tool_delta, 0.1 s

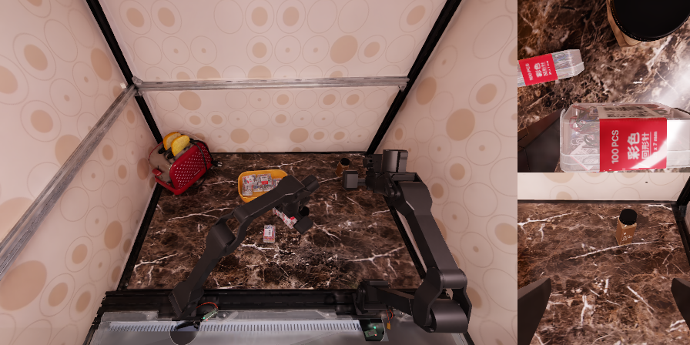R 363 591 477, 1 65 76, 100 -1 -1, 86. L 116 776 410, 6 99 10, 63 4 -77, 66. Camera 876, 0 77 64, 100 1 0

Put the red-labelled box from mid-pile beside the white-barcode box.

R500500500500500500500 L473540496495493529487
